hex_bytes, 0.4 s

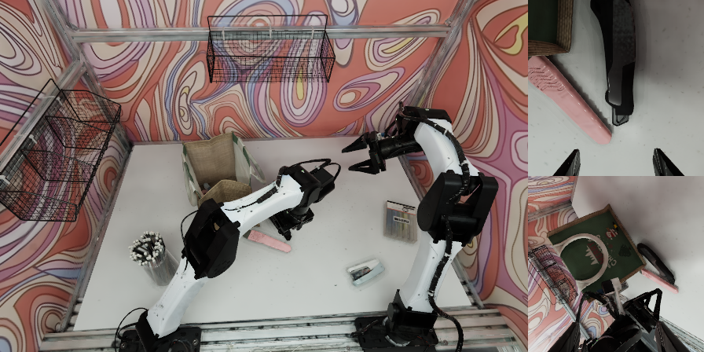R 251 592 538, -84 53 12, 44 79 -42, 60. L 74 740 400, -10 99 13, 87 2 50, 58. Camera 827, 0 78 62, 100 0 0

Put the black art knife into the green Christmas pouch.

8008008008008008005A38A983C9928209A877F5C3
